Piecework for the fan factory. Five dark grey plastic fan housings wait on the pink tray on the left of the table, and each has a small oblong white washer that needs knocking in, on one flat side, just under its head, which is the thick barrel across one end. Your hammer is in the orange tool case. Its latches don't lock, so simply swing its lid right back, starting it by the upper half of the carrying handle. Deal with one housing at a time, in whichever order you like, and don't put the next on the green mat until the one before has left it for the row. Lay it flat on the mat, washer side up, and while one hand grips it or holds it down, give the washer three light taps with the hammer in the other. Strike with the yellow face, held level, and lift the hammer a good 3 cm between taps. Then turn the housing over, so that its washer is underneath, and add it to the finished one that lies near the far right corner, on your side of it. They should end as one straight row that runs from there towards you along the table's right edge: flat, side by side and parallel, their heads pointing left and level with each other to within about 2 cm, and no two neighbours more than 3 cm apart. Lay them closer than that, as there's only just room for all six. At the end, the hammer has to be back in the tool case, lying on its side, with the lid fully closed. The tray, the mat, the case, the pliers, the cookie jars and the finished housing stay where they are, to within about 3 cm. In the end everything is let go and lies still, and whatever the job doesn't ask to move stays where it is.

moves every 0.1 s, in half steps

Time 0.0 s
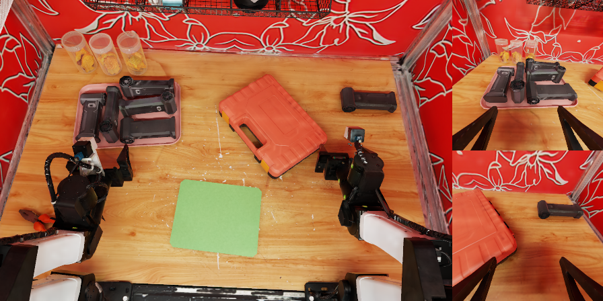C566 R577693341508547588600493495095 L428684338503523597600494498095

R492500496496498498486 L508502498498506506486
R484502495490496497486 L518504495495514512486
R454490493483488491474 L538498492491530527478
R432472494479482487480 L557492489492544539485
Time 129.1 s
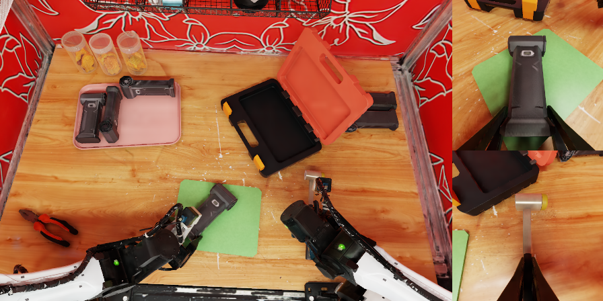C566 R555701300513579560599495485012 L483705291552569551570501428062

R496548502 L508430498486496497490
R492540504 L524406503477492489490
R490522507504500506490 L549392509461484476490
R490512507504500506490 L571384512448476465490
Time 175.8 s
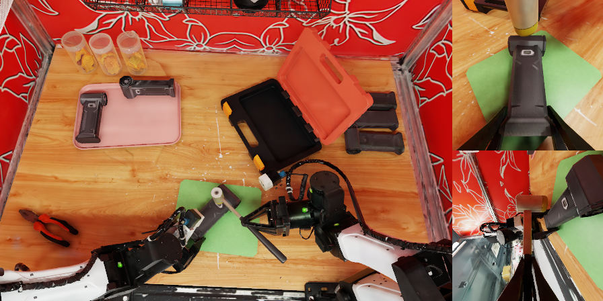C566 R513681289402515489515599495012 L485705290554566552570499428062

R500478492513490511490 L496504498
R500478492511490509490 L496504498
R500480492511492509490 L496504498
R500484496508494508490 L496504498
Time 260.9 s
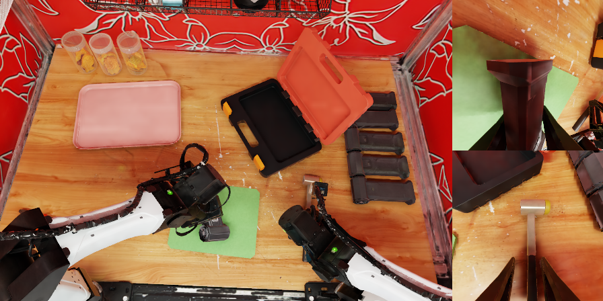C566 R554707301511577563599498485040 L493705305533592521590463524047

R510516493 L475504489481504527511
R508512494 L473504487480504529507
R504506498 L471502488480504529510
L469502488480502529506
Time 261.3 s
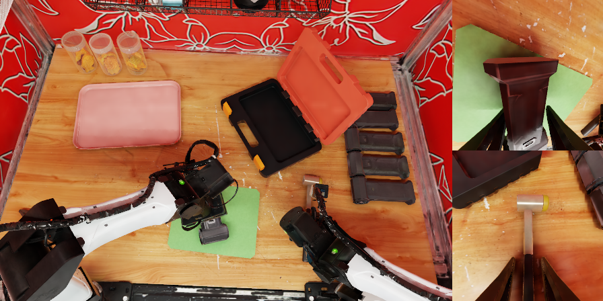C566 R555709300512578562599497485040 L492706305522597513594475524060

L467502488482502531509
L465502486480502531507
L461504486480502533510
L461502488482502533507
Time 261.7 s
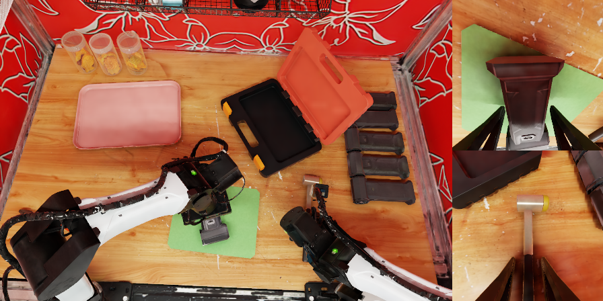C566 R555709300511578562599497485040 L491707304511599505596488523073

L464502494485500525500
L468500502491500519500
L467500516493500512500
L468500530495500510500
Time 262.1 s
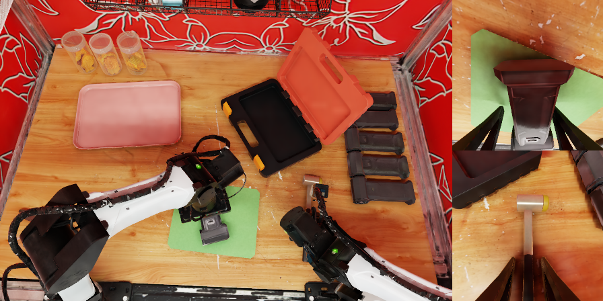C566 R555709300511578562599497485040 L490707305506600502597494523075

L468500538497498510500
L470500540497500510500
L475500527494500508500
L477500519494500508500
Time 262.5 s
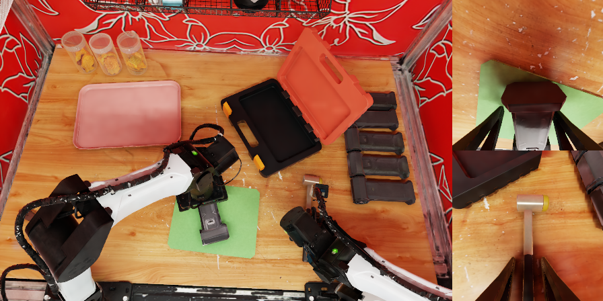C566 R555709300511578562599497485040 L488708312506600502597494524075

L478498507494500508500
L480498499494500508500
L482498497494500508500
L482498497494498508500
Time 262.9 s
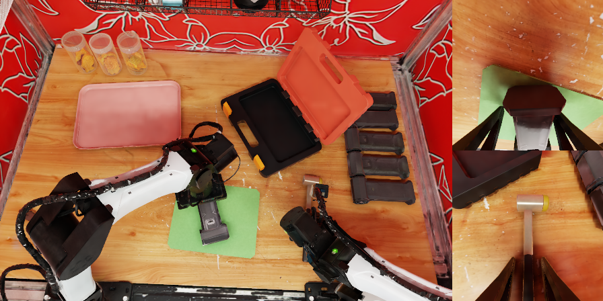C566 R555709300511578562599497485040 L487708313505600502597494523075

L482498497494498508500
L484498497494498508500
L486500497496498506500
L488500497
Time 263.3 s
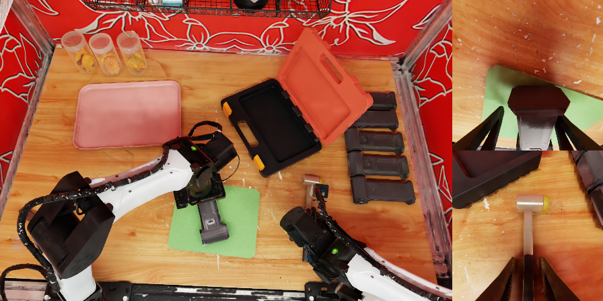C566 R555709300511578562599497485040 L486708313503600500597497523075

L492500498
L496500498
hold
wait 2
R500498500500502500490 L500500500500500502491
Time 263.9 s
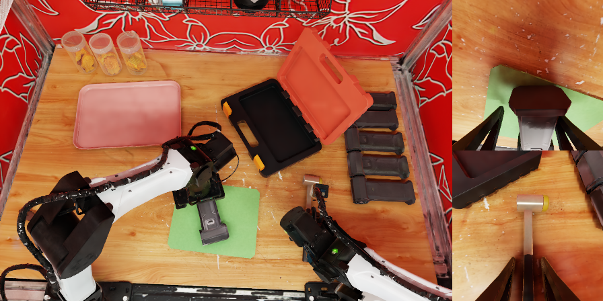C566 R555709300512578562599497485038 L485708313502600500597498524073

R500498500500502500490 L502500502500498502491
R500498500500500500464 L508500504500498500494
R500498500500500500469 L514500505
R500498500500500500489 L516500505
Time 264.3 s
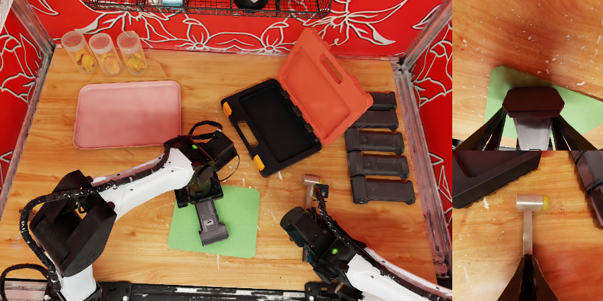C566 R555709300512578562599497485012 L485708313501600499597499524066

R500498500498500500489 L518500505
R502492498498500498489 L516500503500498498460
R504486496 L514500501500498498460
R500460492494498500490 L510500499500498498460
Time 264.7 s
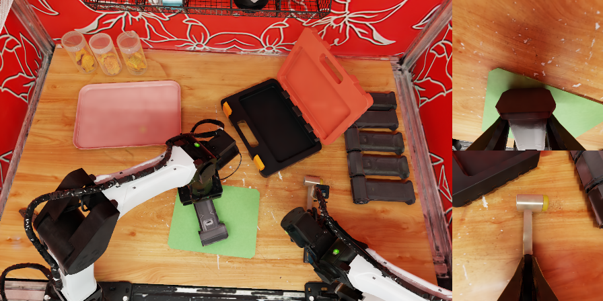C566 R556709299512579560599496485012 L486708314501600499597499524050

R494436492494496502490 L510500499500498498460
R471412490491488519490 L510500499502498498460
R451400487488482535490 L510500499
R430410468481470553490 L508502500
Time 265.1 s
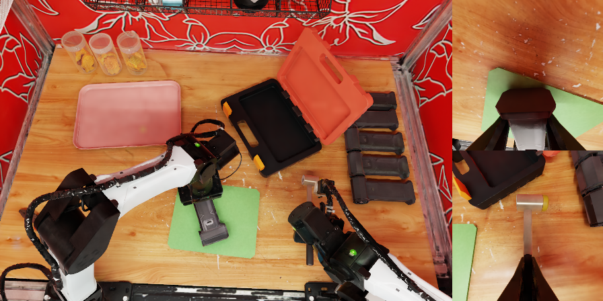C566 R553699297504582557599503489012 L486708314501600499597500524050

R415424451474460564490 L508502502
R402438435468452572490 L506504502
R392438428468446578490 L506506502
R384430430471444584490 L504506502
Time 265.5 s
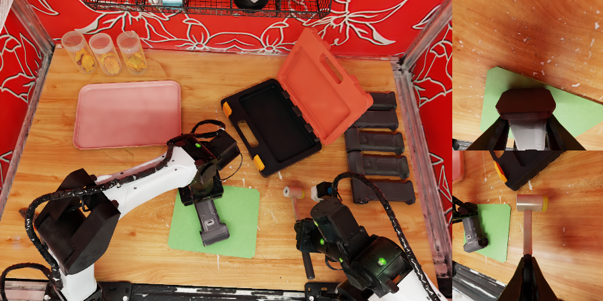C566 R543691287465586538593537501012 L486708314501600500597499525050

R378420431475442590490 L504508502
R378416439479442593490 L502508502
R379414445481442597490 L502508500
R383422458485444595490 L502508500
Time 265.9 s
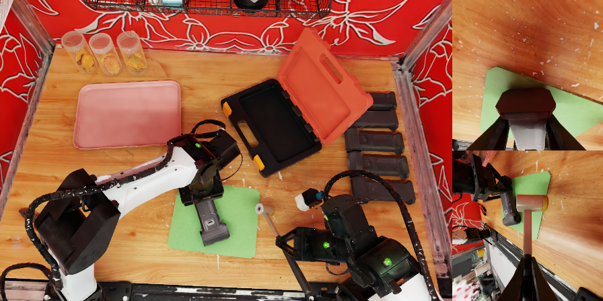C566 R532686279434573516575566506012 L487708314501600500597499525050

R388424468487444595490 L500508500
R399424488491450589490 L500508500
R410420501495454584490 L500508500
R425418514502460578490 L500508500
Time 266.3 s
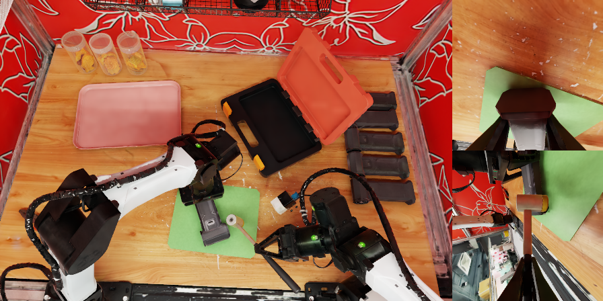C566 R520686275413549491549587502012 L487708314501600500597499525050

R435420520506464574490 L500506498
R447424521510468566490 L500508498
R455426517511468561490 L500508498
R465432512513472551490 L498506498
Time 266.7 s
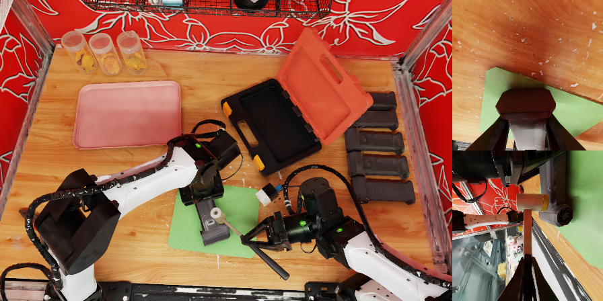C566 R512685280405526481527596495012 L487708314501600500597499525050

R472442508512474543490 L498506498
R482444499516478535490 L498506498
R490450495518480529490 L498506498
R495452488519482523490 L498506498
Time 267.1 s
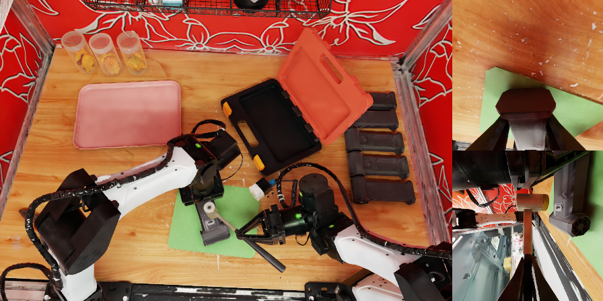C566 R510682282404516477518598494012 L487708314501600500597499525050

R497460488517484519490 L498506498
R497466488515486517490 L498506498
R497468488515486515490 L498506498
R497472490515488513490 L498506498
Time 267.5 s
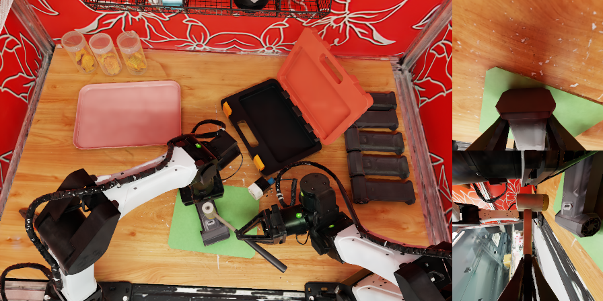C566 R510680281404513474514599497012 L487708314501600500597499525050

R498480494513492509490 L498506498
R498484500512496507490 L498506498
R498488502510498505490 L498506498
R498492504508500504490 L498506498
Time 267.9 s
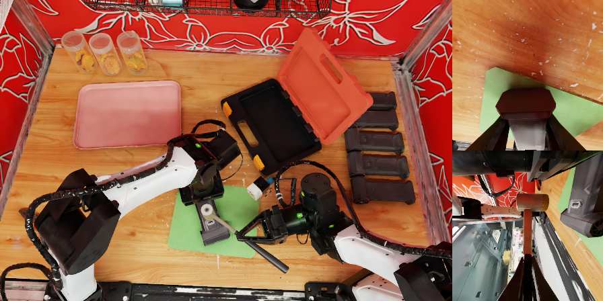C566 R510679281405511472511599500012 L487708314501600500597499525050

R498494504 L498508498
R498496504 L498506498
R498498504 L498506498
R498500504 L498506498
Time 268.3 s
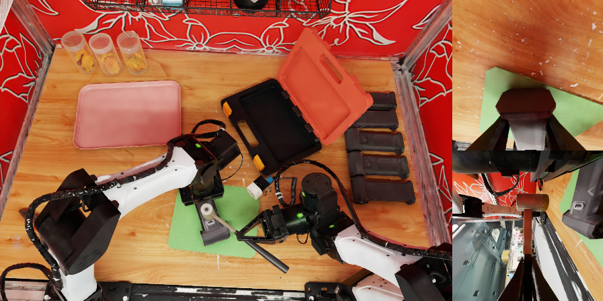C566 R509678281405510472510599503012 L487708314501600500597499525050

R498500504 L498506498
L498506498
L498506498
L498506498
L498506498
L498506498
L498506498
L498506498
L498506498
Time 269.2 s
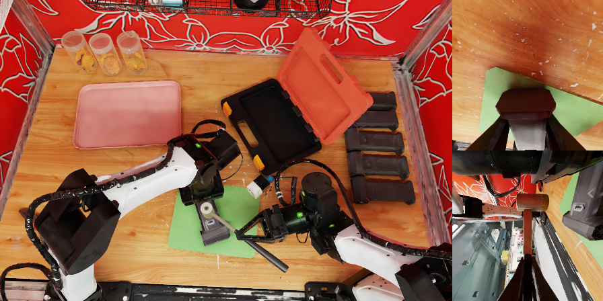C566 R509678281404510472510599503012 L487708314501600500597499525050

L498506498
L498506498
L498506498
R502502496 L498506498
R502504492500498500490 L498506498
R503504488504498502490 L498506498
R505506482506498504490 L498506498
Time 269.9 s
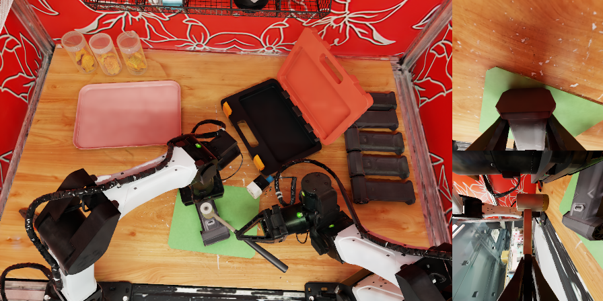C566 R509678281404511472510599503012 L487708314501600500597499525050

R507532484508500504490 L498506498
R505562488508500506490 L498506498
R505594490500500500490 L498506498
R505606490498500498490 L498506498
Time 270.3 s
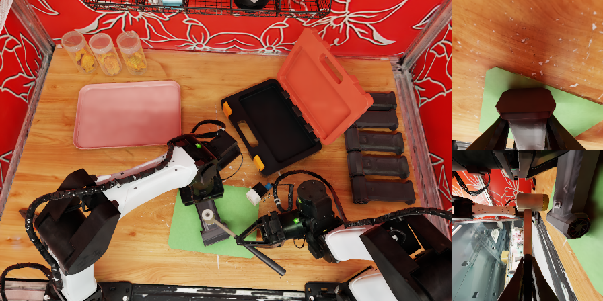C566 R510689280405511472511599501012 L487708314501600500597499525050

R505530490500500500490 L498506498
R505464490498500500490 L498506498
R506422492494504496490 L498506498
R505404490496502498490 L498506498
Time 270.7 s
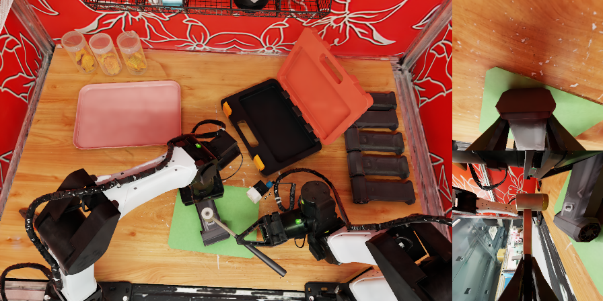C566 R510684280404509472507599510012 L487708314501600500597499525050

R504478494492502496490 L498506498
R502556498486502493490 L498506498
R504620496475502487490 L498506498
R507632488475502487490 L498506498
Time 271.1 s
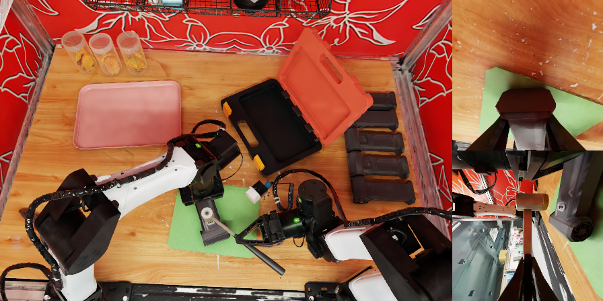C566 R509686280405510472509599506012 L487708314501600500597499525050

R507538486492500496490 L498506498
R505462490496500498490 L498506498
R506420492492504496490 L498506498
R506404492496502498490 L498506498
